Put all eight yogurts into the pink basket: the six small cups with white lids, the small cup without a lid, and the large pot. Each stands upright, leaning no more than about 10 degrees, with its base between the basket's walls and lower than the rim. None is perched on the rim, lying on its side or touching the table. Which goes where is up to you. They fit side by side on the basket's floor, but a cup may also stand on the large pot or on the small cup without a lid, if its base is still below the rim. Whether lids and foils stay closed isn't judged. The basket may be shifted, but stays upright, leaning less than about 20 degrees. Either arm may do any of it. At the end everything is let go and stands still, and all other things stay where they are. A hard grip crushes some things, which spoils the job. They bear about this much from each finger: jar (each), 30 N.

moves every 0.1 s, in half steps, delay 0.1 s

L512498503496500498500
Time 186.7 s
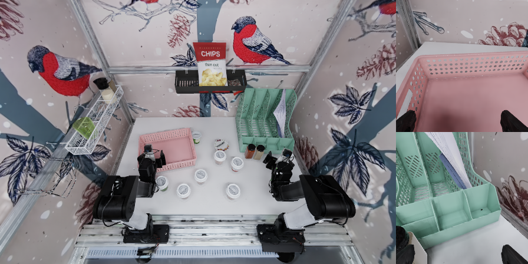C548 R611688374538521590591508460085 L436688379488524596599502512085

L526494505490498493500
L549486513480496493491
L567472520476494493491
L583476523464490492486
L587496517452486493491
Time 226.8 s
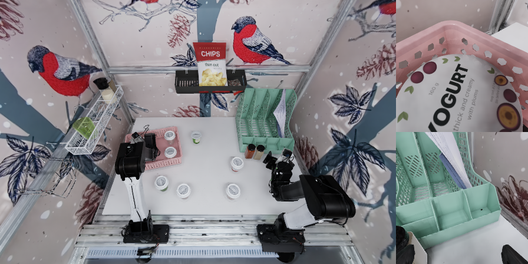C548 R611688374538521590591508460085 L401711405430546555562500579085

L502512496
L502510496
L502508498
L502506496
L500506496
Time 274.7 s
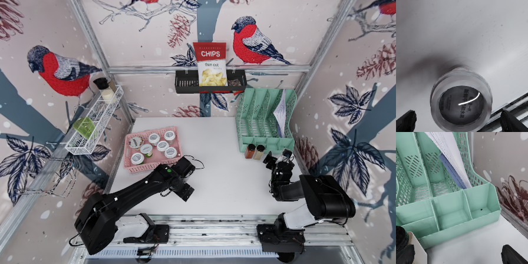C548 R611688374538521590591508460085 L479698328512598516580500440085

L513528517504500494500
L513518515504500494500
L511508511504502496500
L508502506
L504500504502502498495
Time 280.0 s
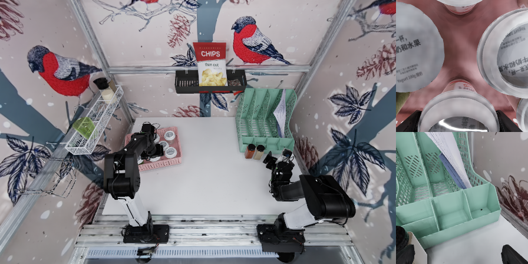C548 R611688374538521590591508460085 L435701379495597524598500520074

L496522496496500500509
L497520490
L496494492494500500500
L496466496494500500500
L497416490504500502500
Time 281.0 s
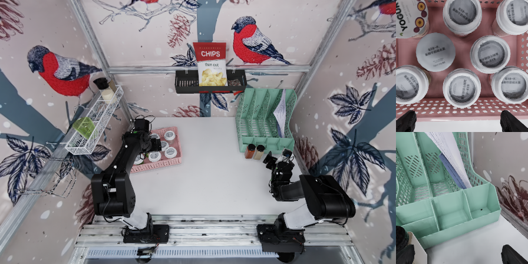C548 R611688374538521590591508460085 L434678375491589544598499521085

L500472494553502513500
L497482518536500508500
L496486530520500505500
L499502520510500503500
L499510510
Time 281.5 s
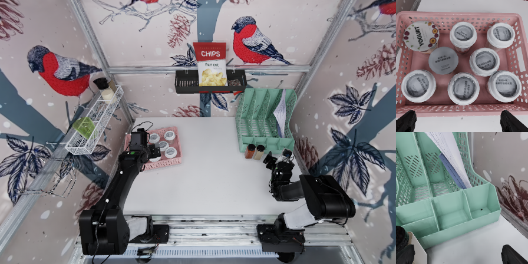C548 R611688374538521590591508460085 L434672371486575565598500521085

L500514506
L500514502
L500512502
L500506502
hold
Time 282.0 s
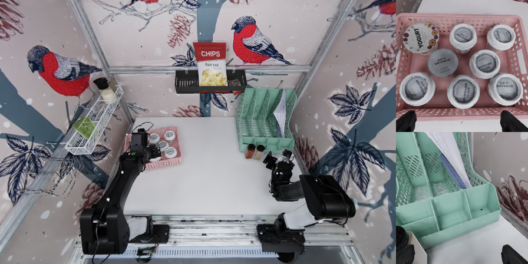C548 R611688374538521590591508460085 L434673372486574566598500521085

hold
hold
hold
hold
hold
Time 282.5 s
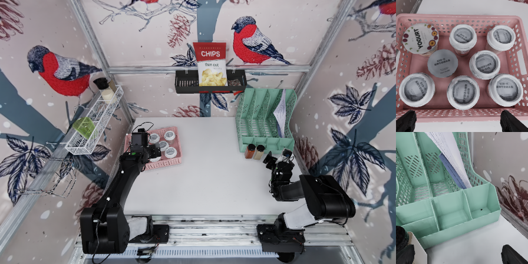C548 R611688374538521590591508460085 L434674372486573567598500521085

hold
hold
hold
hold
hold
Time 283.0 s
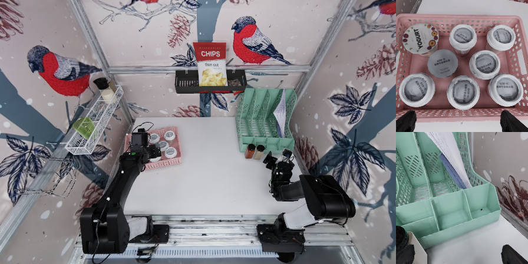C548 R611688374538521590591508460085 L434674372486573567598500520085

hold
hold
hold
hold
hold
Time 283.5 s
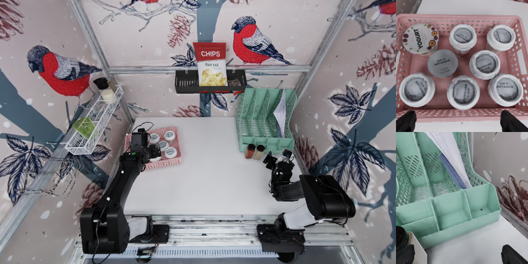C548 R611688374538521590591508460085 L434674372486573567598500520085

done
